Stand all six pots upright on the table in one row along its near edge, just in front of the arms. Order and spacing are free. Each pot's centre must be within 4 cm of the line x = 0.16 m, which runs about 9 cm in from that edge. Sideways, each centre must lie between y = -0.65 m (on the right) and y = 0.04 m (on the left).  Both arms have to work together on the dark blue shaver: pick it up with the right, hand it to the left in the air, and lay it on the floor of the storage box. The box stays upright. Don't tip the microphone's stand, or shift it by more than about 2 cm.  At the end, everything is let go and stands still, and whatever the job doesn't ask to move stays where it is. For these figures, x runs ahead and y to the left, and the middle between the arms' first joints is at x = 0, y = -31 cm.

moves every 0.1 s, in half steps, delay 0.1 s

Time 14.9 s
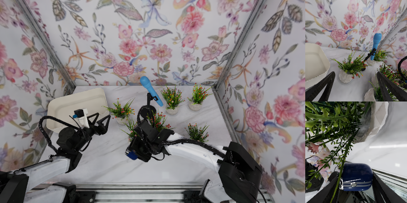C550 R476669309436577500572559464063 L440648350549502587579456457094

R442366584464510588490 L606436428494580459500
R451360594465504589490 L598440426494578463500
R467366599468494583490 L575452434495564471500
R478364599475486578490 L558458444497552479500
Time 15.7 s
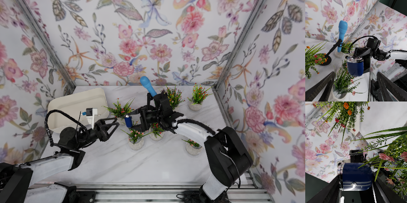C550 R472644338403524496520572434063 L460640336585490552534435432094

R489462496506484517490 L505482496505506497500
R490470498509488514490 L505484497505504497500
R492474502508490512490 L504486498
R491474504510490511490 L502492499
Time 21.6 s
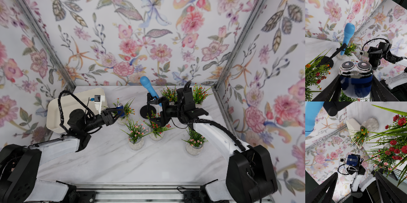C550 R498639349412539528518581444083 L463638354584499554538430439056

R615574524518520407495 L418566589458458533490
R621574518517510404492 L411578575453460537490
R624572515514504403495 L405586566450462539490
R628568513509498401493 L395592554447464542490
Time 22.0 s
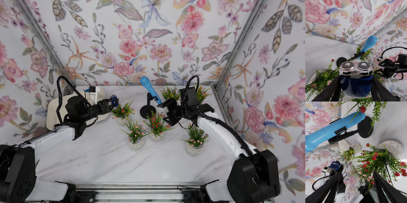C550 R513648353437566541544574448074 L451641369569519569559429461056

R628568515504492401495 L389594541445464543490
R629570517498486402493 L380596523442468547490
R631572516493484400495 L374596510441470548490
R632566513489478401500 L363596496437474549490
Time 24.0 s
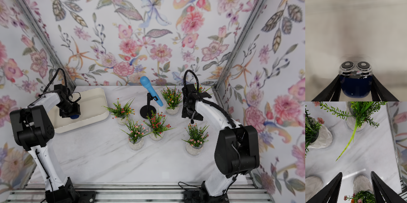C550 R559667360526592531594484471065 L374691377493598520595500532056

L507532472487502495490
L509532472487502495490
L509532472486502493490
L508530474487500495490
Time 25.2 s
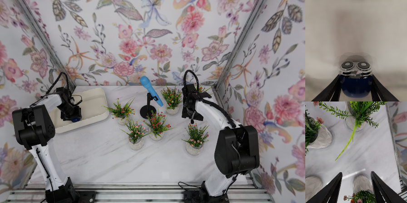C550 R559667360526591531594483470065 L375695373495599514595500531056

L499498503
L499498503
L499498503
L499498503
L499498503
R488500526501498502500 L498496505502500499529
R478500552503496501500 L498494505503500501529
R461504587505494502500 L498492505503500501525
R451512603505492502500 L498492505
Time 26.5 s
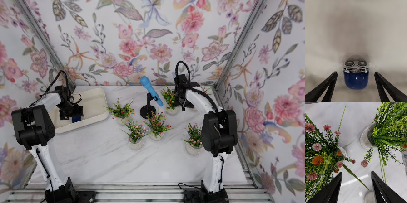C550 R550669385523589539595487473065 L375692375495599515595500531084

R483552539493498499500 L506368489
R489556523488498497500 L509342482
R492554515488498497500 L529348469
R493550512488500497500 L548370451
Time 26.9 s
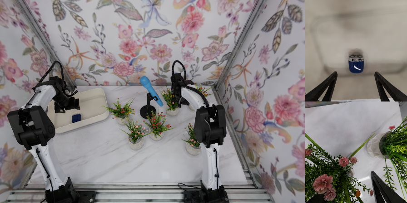C550 R547675394523590538595487473065 L374675378494598517595500531084

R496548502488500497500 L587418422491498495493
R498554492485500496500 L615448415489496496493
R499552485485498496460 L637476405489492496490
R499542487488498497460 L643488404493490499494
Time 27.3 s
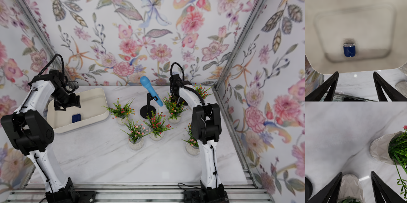C550 R547681396524591535595485474055 L387663369496599514596500529076

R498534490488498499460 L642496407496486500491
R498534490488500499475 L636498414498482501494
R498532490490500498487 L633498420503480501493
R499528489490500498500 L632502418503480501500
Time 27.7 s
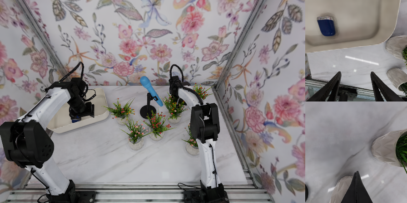C550 R547684396524591533595484474000 L413664353497600507596501528066

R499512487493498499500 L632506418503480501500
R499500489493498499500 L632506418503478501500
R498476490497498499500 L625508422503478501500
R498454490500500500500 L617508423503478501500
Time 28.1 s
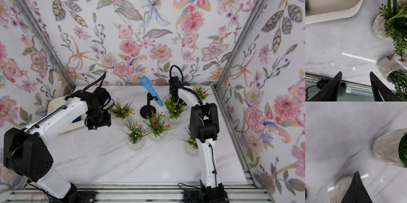C550 R547684396524592532595484474000 L437666340497600505596502528063

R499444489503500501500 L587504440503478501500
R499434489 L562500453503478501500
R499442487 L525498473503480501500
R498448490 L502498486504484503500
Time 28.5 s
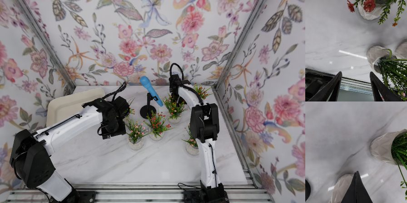C550 R547680396524591532595484474000 L455668330497600505595501531063

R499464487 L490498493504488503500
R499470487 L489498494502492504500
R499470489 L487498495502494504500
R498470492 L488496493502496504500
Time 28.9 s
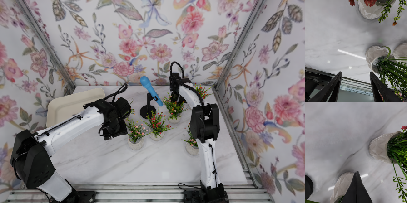C550 R547679396524592532595484474000 L455668330497600505593501536063

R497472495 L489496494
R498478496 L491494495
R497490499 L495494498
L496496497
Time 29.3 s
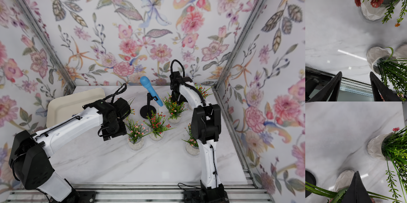C550 R547675395524591533595484474000 L454668330496600507593501537063

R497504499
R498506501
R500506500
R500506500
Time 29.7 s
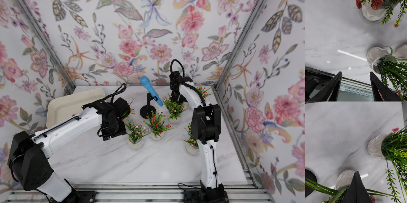C550 R546674395524591533595484474000 L454667329496600507593502537063

R500504500
R500504500
R500504500
R500504500
R500504500
R500482500 L528504507500506500500
R500462500 L552506513500512500500
R502460495501502506540 L569508521502516499500
R504478485500506513540 L576512526502516499500
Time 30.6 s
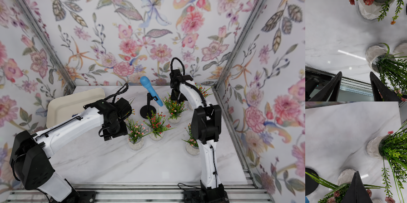C550 R546670396523591535596486474007 L457667330496600507594502534063

R507504468494506516540 L554528521495512504500
R508504465495508518523 L540540519493508508500
R509494481501506515516 L521552512487504510500
R510488498505506511505 L512556507484502514500
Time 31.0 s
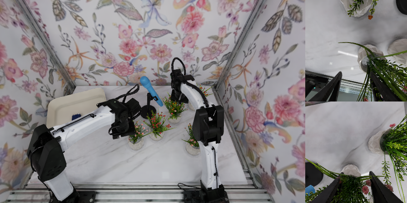C550 R545670391518593532596490474060 L465671332494600505596504529063

R511492504503506507500 L507554506484502514500
R510498502 L507550506484502514500
R509500500 L506542504487502510500
R511500499 L505536502489502510500
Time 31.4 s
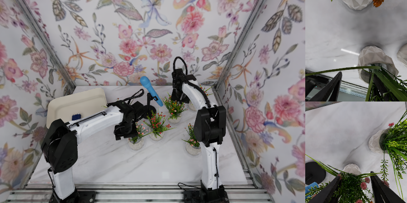C550 R545669391516593533596494472062 L466678332488599498595512528063

R509500500 L505530502493502508460
R507498501 L505528502493502508460
R504498500 L505526502492502506460
L505526502494502505477
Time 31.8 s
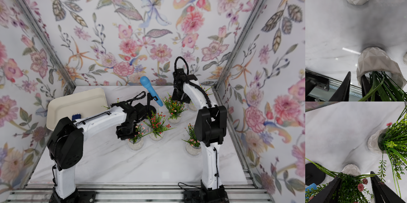C550 R546669391515593533595495471062 L466682332485599494595516527017

L503524501494502505489
L503526501494502505492
L503508501495502504492
L504492503497502504492
L504466503500502500492
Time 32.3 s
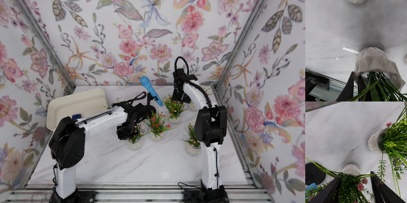C550 R546669391515593533595495471062 L466682332485599494595517527009

L505442502503502496492
L505448502
L503460501
L502472499
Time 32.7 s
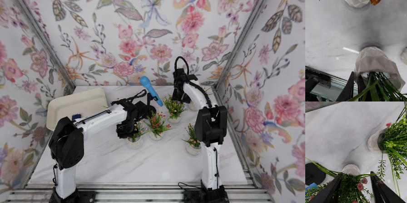C550 R546668391515593533595495470062 L466678332484599494595517527009

L503478501
L506480504
L506480504505502496492
L507480506505502496492
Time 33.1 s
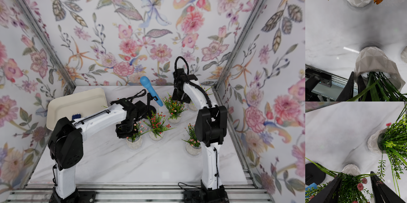C550 R546668391515593533595495470062 L466677332484599493595517527009

L506484504
L505492502
hold
L501504497
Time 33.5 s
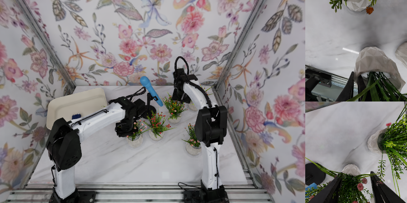C550 R546668391515593533595495470062 L466674333486599496595515527009

L500504500
hold
L500504500
L500504500
L500504500
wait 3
R499502474496498497500 L495504476
R500504449492498497500 L491506451
R502504424488496497500 L484506410
R500498420488496497500 L482498387
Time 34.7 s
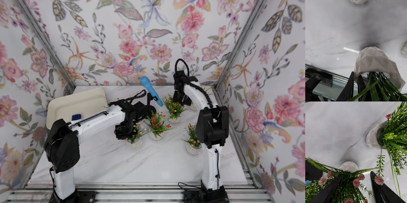C550 R547670386516594529595493471062 L465676327484599494595517525009

R497510437488496497500 L485496383505494496492
R493526457485496496500 L489498391505492496492
R489546481482496495500 L493512419502490495492
R487558491480496494500 L496524440501488497492
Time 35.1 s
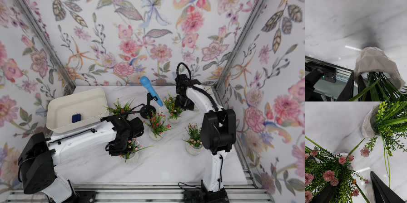C550 R549670377517595525595491471062 L462675308484599496596517522009

R488570497478496495500 L499534470501488497492
R487578501475496494500 L503538488501490497492
R489570501478496495500 L506536499502492495492
R490560498482496495500 L508534503502494495492
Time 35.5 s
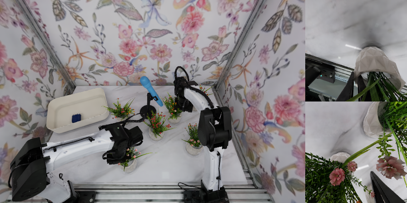C550 R549677377518597518595487472062 L460679302483599495596517524009

R490552493482496495460 L507526501500494496540
R490550493485496496460 L506520499501496497540
R490550493485496496460 L504508500501496497536
R492550493485496496478 L502500499502496495509
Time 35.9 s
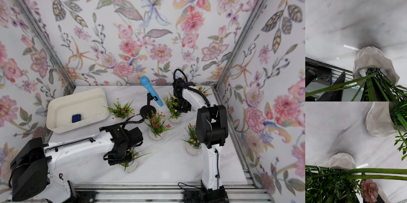C550 R548681378519597515595486473017 L461681303486599497596514525049

R492546493485498496489 L502476499507496488505
R492550493485498496493 L505454502512496479500
R491538491485498496493 L504440500517496474500
R491528491488496497493 L504440500517496474500
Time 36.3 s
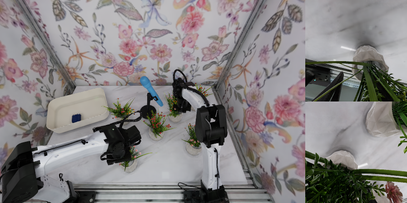C550 R548682378519597514595485473008 L463675304494600503597505525056

R491502491492496497493 L501454502508496485500
R492478493496498500493 L501468506502496495500
R491460495500498500493 L502486528503502507500
R490444498 L505496548509508514500
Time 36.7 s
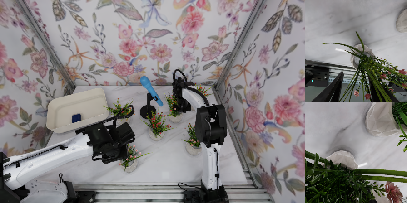C550 R549681377520597513595484474008 L463666304504599510597493525056

R488452499 L504508580522518527505
R489460501 L504516602532526540505
R489474496 L504514622540530543500
R489478496 L505512637542532542500
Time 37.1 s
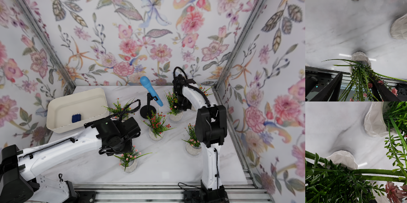C550 R549677378520597513595484473008 L465666314494598519599502517061

R490478498 L503510624533524533500
R489478501 L504506608524516524500
R490480502 L502506570516510515500
R492484502 L502506541511506508500
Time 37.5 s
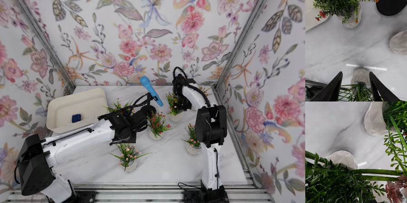C550 R548676377520597512595484474008 L466667330484593533599515507061

R496490500 L500508524507504506500
R500496500 L500510520504500505500
L501510517
L501510515
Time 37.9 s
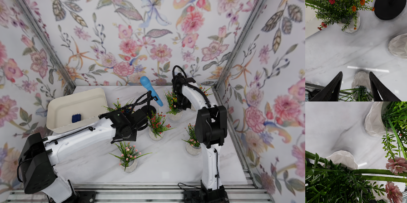C550 R547674377519597513595484475008 L466666332483592536599517505061

L501510515
L501506511
L502502508
hold
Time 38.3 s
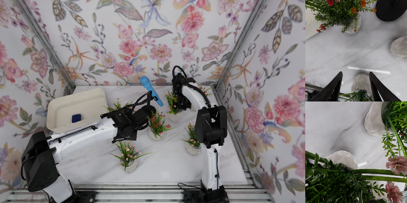C550 R547674377519597513595484475008 L466668334481591537598518506061

hold
hold
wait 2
R501492478
R498482453 L498500496
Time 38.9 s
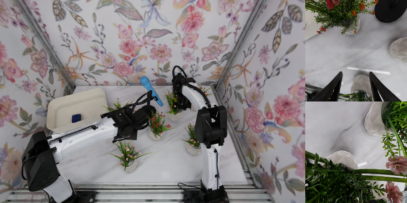C550 R547674377519597513595484475008 L466668334481591537598518506061

R498464406
R497446376
R491440354
R487444349
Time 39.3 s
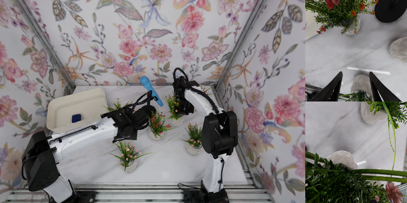C550 R547667363519597514596485476008 L466668334481591537598518506061

R476472341
R468496336495504498493
R470528333491506495493 L523502511499504498500
R478548336493508494493 L549502525501504497500
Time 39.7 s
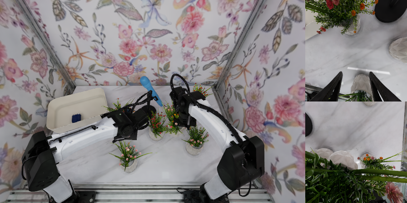C550 R541659338516597518597488479008 L466668334481591537598518506061

R502566344495512494493 L585504544506506493500
R517578353497514493493 L607508554507508490500
R527580383499514494493 L616510554508508489500
R528578409500514496493 L619510557509508487500
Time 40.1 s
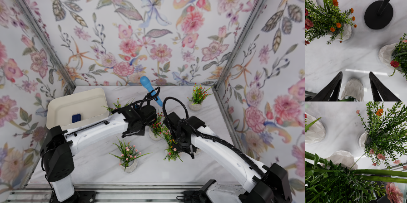C550 R540667311517597515597486480008 L478668342484591540599515504061

R521568450502514495493 L595522548507506490500
R513560476502512495493 L573534539503504496500
R506552495502510495493 L547546524496502502500
R505548502502506495493 L533550518494502505500
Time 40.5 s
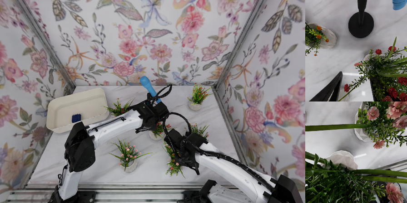C550 R542676302517597515596487477008 L492672350489590543599511502061

R507538501501504493540 L521550508493502508500
R509530500498502492540 L516548506493502508500
R512516497498502490537 L512542503494502507500
R516510492495502489510 L508538498494502507500
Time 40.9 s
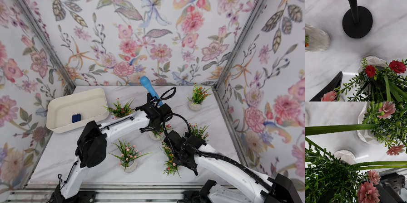C550 R541679303514597518596490475049 L495679352486590540599515502061

R519486489494502487505 L505534497494502505460
R519464489494502487500 L505530497495502504460
R517446490494502487500 L505528497495502504460
R519442489494502487500 L505528496495502504479
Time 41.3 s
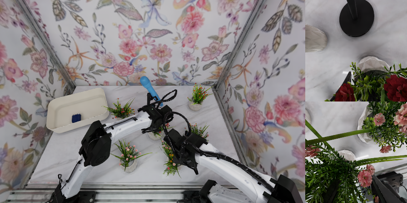C550 R540675304514597519596491475056 L496683353484591539599517501016

R527456487491502485500 L505530497495500504490
R530468488488502484500 L505534496495500504490
R542486509490502483500 L502524495495500504490
R550498532492502484500 L502514495
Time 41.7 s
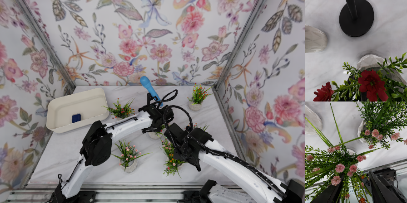C550 R540665305513597520596492475056 L496683353483591538598518501011

R566510571496504482500 L502492495498500501490
R573516600500504480500 L502470495501500497490
R576516625502502481506 L505454496502500495490
R575516637505498482506 L505438497505500491490
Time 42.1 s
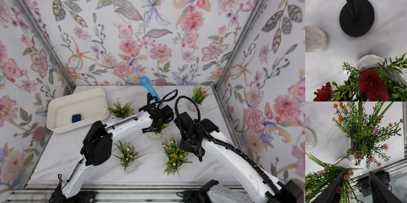C550 R550664315519596518594488467057 L495683352482591537598519501011

R573516642508496483500 L509440500505500491490
R572518645508496485500 L511450499507500490490
R571518637505494487500 L511456499507500490490
R567520630503496488500 L509462500507500490490
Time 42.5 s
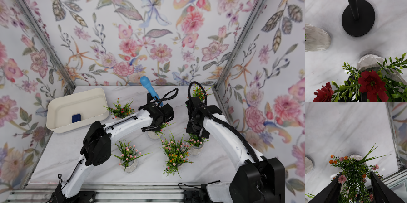C550 R561665336524594522592486463061 L495680352481591537598520500011

R554520601500494491500 L509462500507500490490
R543522577497494493500 L509462500507500490490
R526524541495494494500 L509464500505500491490
R514526520493496494500 L509470500505500491490
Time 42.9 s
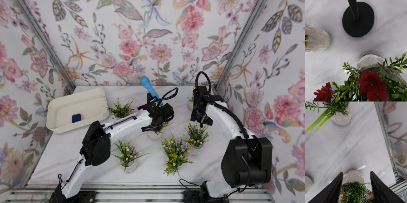C550 R569664353526593527591485463061 L495679352482591538598519501011

R507530506491498495500 L508482498
R507530501490500498500 L506494499
R507530501490500498500 L506502499
R507530501490500498500 L504506500
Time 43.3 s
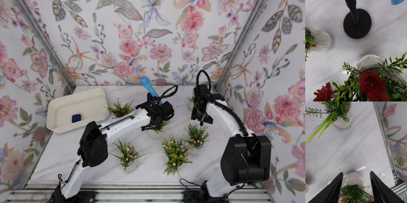C550 R569664354527593527592484464061 L496675352485591539599516501011

R507526501492500497500 L504504503
R506514499 L502504504
R504506500 L502504504
R504502498 L502504504
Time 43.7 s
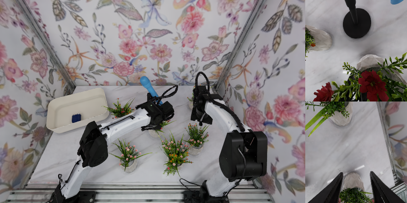C550 R570667354527593524592482465061 L496675352485591539599516501011

R501502497 L501504502
R501502497 L501504502
R501504497 L498504501
R501504497 L500504500
R500504496 L498504501
R499504498 L498504501
R499502498 L498504501
R498504496 L498504501
R499502498
R508504523500504500500 L487504495
R520504548501508502500 L473504490
